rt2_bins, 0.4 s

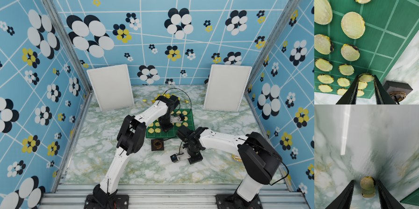R 210 -109 13, 0 -1 -100, 95 31 0, 50. L 383 22 26, -1 -3 -100, -96 -28 2, 32. Camera -114 62 882, 62 1 -78, 0 -100 -1

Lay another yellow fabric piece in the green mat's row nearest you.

0 130 131 130 129 128 128 189 128 128 130 128 128 128 126
